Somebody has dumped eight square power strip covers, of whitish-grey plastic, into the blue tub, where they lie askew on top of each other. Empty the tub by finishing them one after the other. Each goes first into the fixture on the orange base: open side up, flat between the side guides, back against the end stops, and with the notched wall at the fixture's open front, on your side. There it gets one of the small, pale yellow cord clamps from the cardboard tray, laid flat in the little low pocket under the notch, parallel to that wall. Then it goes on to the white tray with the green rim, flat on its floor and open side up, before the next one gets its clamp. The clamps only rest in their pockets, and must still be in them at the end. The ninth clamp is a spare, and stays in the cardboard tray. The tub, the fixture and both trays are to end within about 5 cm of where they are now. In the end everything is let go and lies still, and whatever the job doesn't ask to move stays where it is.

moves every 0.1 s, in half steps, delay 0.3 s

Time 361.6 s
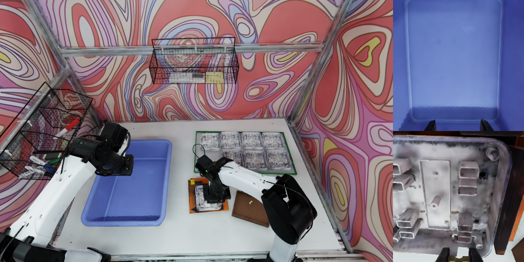C549 R513705334496600496600504508015 L432661348499594533600501501038

R504502502
hold
hold
hold
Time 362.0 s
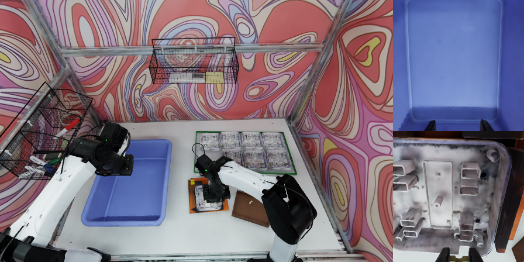C549 R513705334497600496600504507015 L432661348499594533600501501038

hold
hold
R502506496498500498500
R505514491494500497500
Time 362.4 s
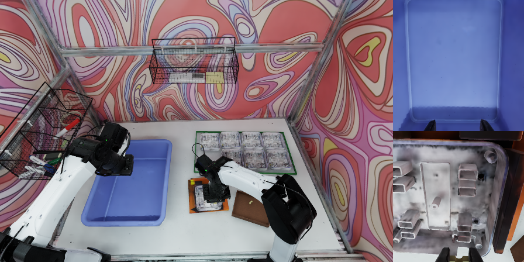C549 R514705334497600497600503507015 L432661348499594533600501501038

R507520489491500495500
R509524489491500493500
R509522489491500495500
R507518489493500495500
R505512491
R505508493
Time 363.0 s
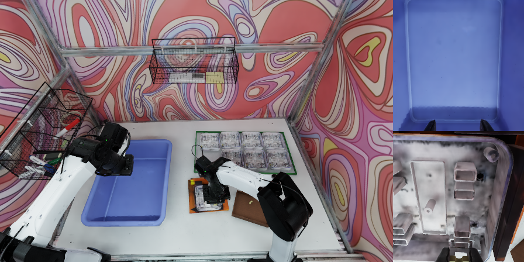C549 R514709333500600493600500507015 L432661348499594533600501501038

R505506493
R505504493
R505504493
R505504493
